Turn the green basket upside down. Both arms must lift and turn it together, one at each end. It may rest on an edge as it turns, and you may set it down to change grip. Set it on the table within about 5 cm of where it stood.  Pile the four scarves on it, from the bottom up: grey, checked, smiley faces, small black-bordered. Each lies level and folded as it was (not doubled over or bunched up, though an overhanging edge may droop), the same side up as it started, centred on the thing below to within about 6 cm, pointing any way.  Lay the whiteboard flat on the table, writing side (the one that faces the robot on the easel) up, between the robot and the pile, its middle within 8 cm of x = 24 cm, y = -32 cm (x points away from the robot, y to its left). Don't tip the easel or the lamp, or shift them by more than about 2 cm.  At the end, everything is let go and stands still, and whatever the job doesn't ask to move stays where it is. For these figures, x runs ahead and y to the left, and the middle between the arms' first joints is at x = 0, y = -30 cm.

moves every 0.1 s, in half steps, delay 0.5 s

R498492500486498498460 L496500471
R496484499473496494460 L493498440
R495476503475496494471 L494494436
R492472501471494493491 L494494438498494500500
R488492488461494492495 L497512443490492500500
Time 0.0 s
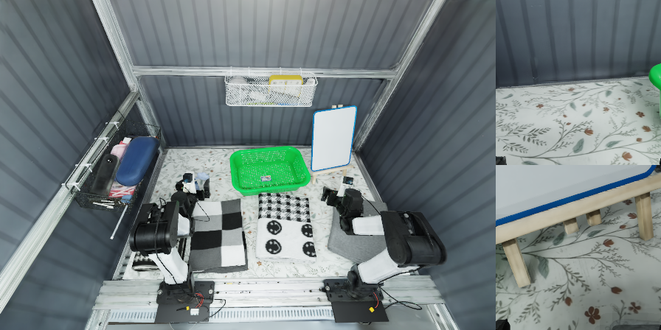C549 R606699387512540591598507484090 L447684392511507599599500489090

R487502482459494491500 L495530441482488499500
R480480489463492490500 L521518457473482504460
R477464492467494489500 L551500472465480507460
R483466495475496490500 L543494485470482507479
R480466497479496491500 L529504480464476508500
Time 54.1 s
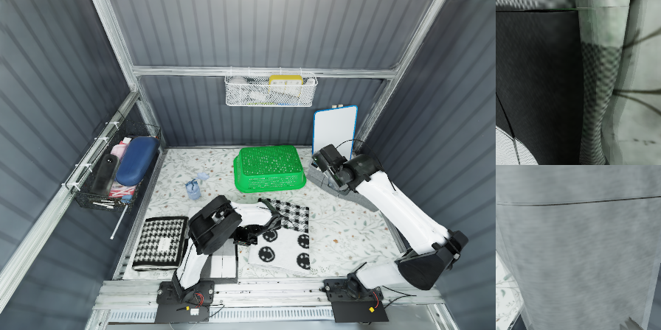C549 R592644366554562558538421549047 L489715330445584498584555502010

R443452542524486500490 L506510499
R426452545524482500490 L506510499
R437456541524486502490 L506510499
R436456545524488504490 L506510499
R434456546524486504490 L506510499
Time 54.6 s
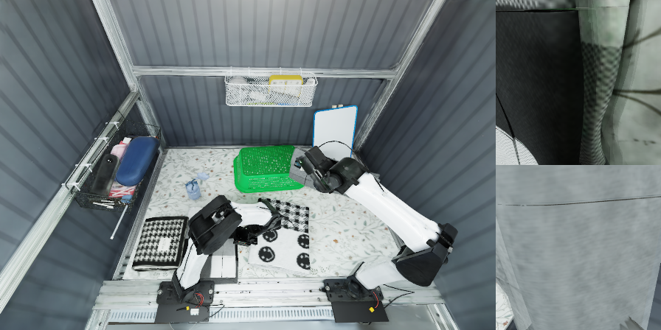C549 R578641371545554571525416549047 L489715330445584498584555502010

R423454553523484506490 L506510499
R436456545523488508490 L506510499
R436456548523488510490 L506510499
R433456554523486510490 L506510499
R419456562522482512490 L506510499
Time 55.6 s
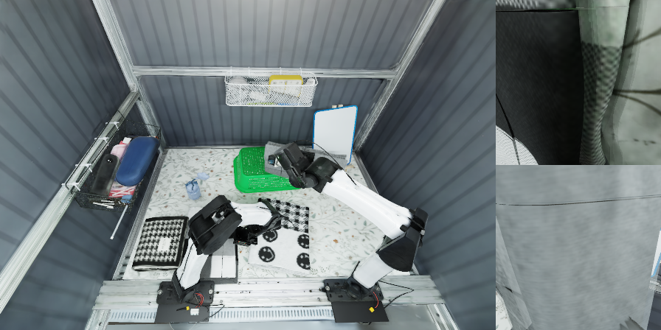C549 R552640385529545585508411545047 L489715330445584498584555502010

R443460566520484517490 L506510499
R446458574520484517490 L506510499
R438456587523480520490 L506510499
R442460598523480520490 L506510499
R449460601525478518490 L506510499
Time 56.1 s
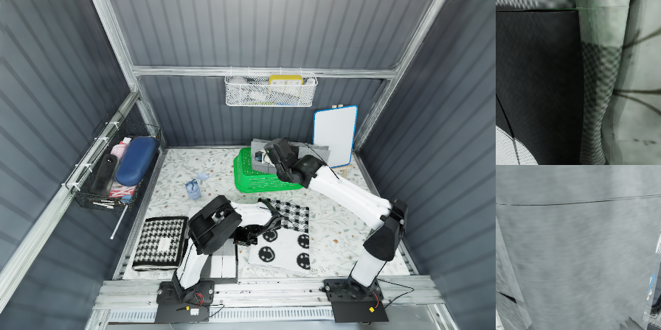C549 R541641392520543588503410544047 L489715330445584498584555502010

R451452604527478519490 L506510499
R459446607529478519490 L506510499
R464442610532478517490 L506510499
R471440607534480517490 L506510499
R481440606534480516490 L506510499
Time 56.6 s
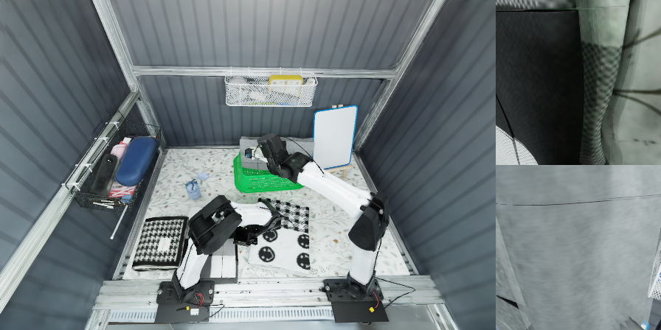C549 R530646406509542590498409542047 L489715330445584498584555502010

R487442607534480516490 L506510499
R489436593534482517490 L506510499
R496434588534484516490 L506510499
R498432587534484516490 L506510499
R501426581536488518490 L506510499
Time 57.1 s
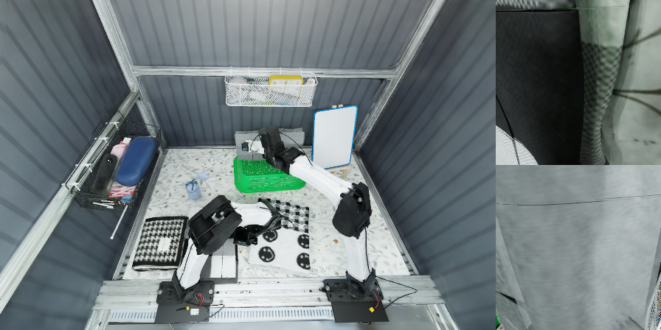C549 R526650422501538592493408538047 L489715330445584498584555502010

R510424575536490518490 L506510499
R510436542531494519490 L506510499
R504448515527494519490 L506510499
R500472486518496517490 L506510499
R502490464506496515490 L506510499
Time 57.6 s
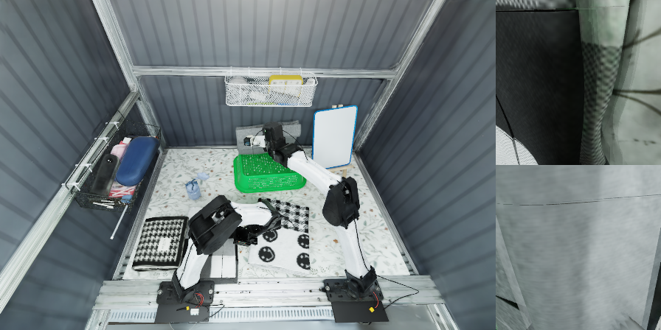C549 R527654437494534594490406533047 L489715330445584498584555502010

R501474466506496515490 L506510499
R497454453501496516490 L506510499
R497442441496498515490 L506510499
R500436439494498515490 L506510499
R500450433486498514490 L506510499
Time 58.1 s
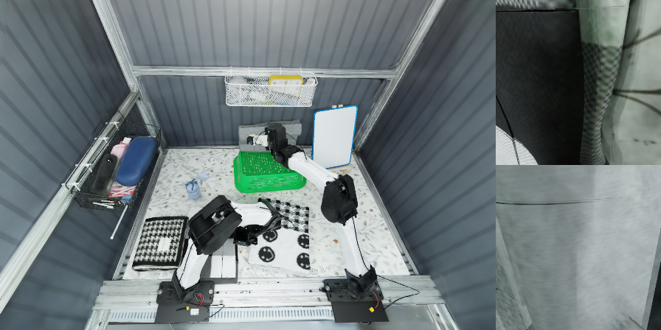C549 R531662441494533594490406532047 L489715330445584498584555502010

R503472430480500513490 L506510499
R504490438478500511490 L506510499
R502506434472500510490 L506510499
R503516432468500511490 L506510499
R502510438472500512490 L506510499
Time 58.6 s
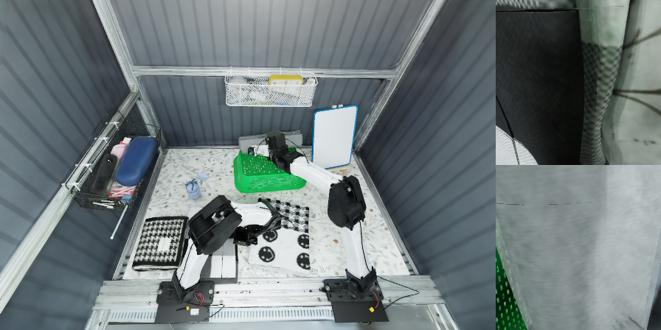C549 R531667432494543590489410542047 L489715330445584498584555502010

R500510439472500512490 L506510499
R496508447474500512490 L506510499
R495504453476500512490 L506510499
R494500461478500513490 L506510499
R493496468482498511490 L506510499
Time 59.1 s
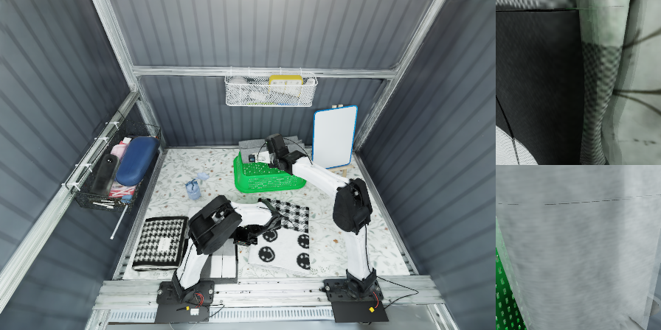C549 R532673420496560580488420559047 L489715330445584498584555502010

R492494474484498510490 L506510499
R491494480488498510490 L506510499
R488494486490500511490 L506510499
R487490492494500511490 L506510499
R487490494494500511490 L506510499
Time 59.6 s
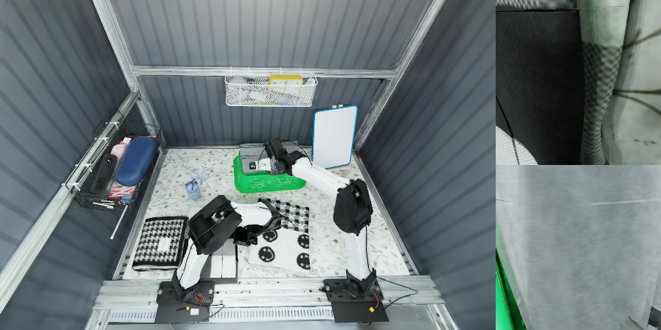C549 R533680411498574568489433573047 L489715330445584498584555502010

R485496496492500511490 L506510499
R484500497492500511490 L506510499
R484502499492500511490 L506510499
R484506499493500509490 L506510499
R486506502494500509490 L506510499
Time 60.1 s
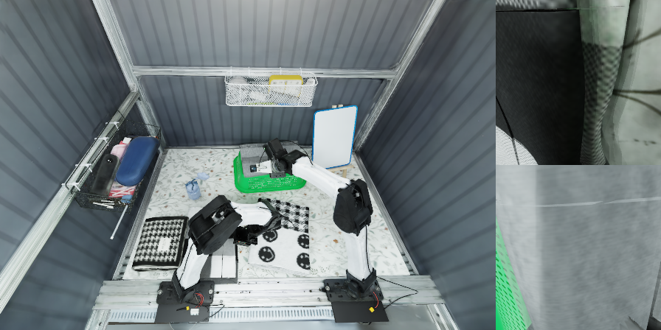C549 R534683407498579561488439578047 L489715330445584498584555502010

R486506502496500510490 L506510499
R485504504496500510490 L506510499
R485506504496498510490 L506510499
R487504504497498508490 L506510499
R491502503499498506490 L506510499
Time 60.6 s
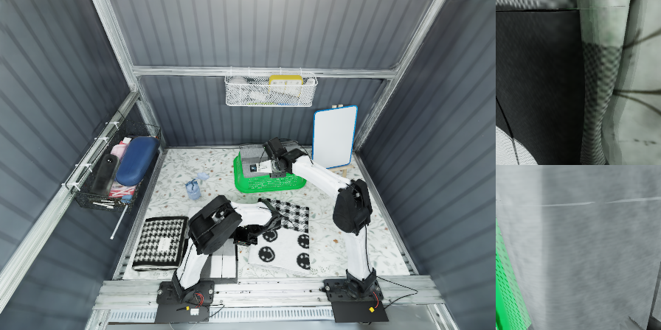C549 R534682406498580559489441580047 L489715330445584498584555502010

R493498503 L506510499
R497496504 L506510499
R499496504 L506510499
R499496504 L506510499
R501496504 L506510499
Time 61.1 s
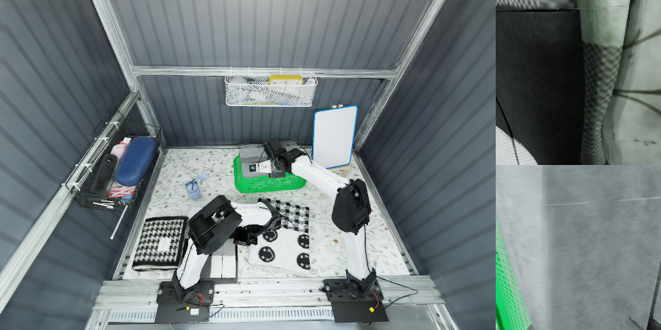C549 R533683406496581558490442581047 L489715330445584498584555502010

R501496504 L506510499
R501496504 L506510499
L506510499
L506510499
L506510499
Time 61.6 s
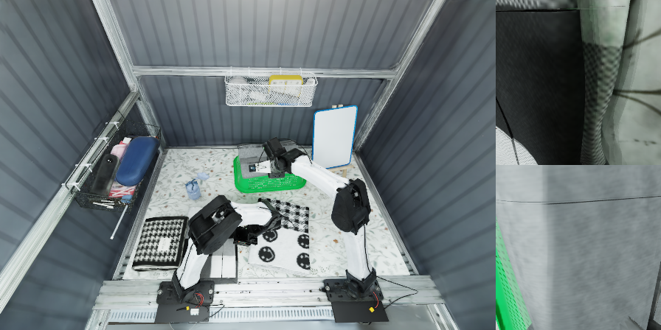C549 R532683406495582558491442581047 L489715330445584498584555502010

R502498502498500498540 L506510499
R504496503498500498540 L506510499
R503494509498500498528 L506510499
R505500507 L506510499
R506508503495500495500 L506510499
